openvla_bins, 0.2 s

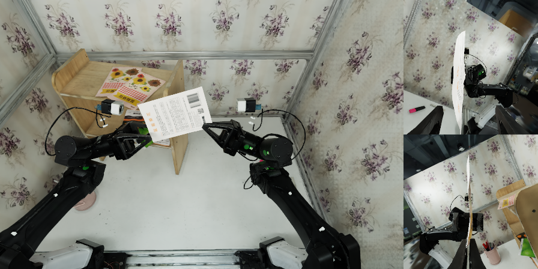R 15 -21 562, -92 -36 -16, 0 -40 91, 2. L -138 -2 559, 96 -24 -14, -4 39 -92, 61. Camera 884, 1 -65 -76

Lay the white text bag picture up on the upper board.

128 128 128 129 129 128 0 129 129 128 128 128 128 176
